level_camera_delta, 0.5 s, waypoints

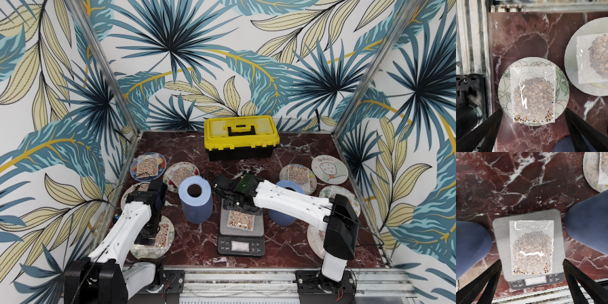R 65 750 334, 8 94 32, 98 -2 -18, 93. L -295 797 255, -34 94 -2, -2 2 100, 93. Camera 880, 1 78 62, 100 -1 0

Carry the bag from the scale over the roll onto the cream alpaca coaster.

R501566500500499500501 L497563498500498500501
